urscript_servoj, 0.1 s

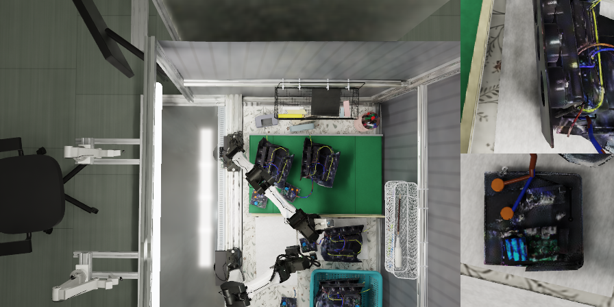R joints 16 83 51 -27 2 3, 333 -203 101, 48 13 -87, 24 -97 -1, 67. L joints -47 122 100 -27 -25 -46, 434 -57 154, 72 -16 -67, 3 -96 26, 39. Camera 19 247 1993, -2 3 -100, 100 0 -2
servoj([0.2790, 1.4480, 0.8826, -0.4795, 0.0331, 0.0578]) # right
rq_move(68) # right
servoj([-0.8198, 2.1255, 1.7398, -0.4629, -0.4346, -0.8060]) # left
rq_move(147) # left

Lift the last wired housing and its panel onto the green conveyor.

servoj([0.2798, 1.4284, 0.8833, -0.4935, 0.0365, 0.0672]) # right
rq_move(66) # right
servoj([-0.8251, 2.1451, 1.7424, -0.4584, -0.4561, -0.8153]) # left
